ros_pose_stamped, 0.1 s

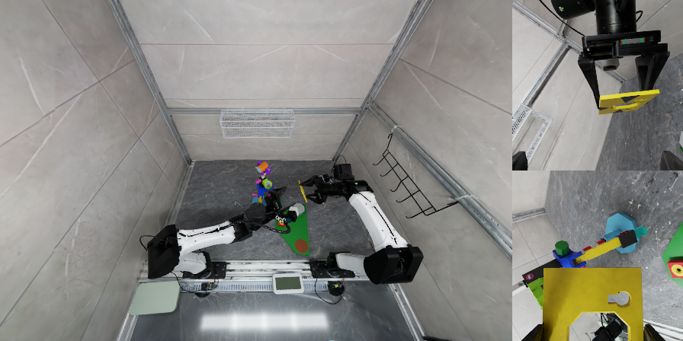R 297 -181 265, 36 70 -62, -47 -44 -77, 71. L 223 -74 314, 62 -79 -4, -47 -33 -82, 95. Camera -122 65 910, 65 -1 -76, -1 -100 0
right_pose: {position: {x: 0.2967, y: -0.1808, z: 0.2654}, orientation: {x: -0.847, y: 0.306, z: -0.059, w: 0.432}}
right_gripper: {position: 0.0713}
left_pose: {position: {x: 0.2233, y: -0.0739, z: 0.3139}, orientation: {x: -0.429, y: 0.579, z: -0.693, w: 0.018}}
left_gripper: {position: 0.0948}

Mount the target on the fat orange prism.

right_pose: {position: {x: 0.2869, y: -0.1535, z: 0.2912}, orientation: {x: -0.830, y: 0.287, z: -0.007, w: 0.479}}
right_gripper: {position: 0.0307}
left_pose: {position: {x: 0.2230, y: -0.0748, z: 0.3149}, orientation: {x: -0.427, y: 0.578, z: -0.695, w: 0.017}}
left_gripper: {position: 0.0952}
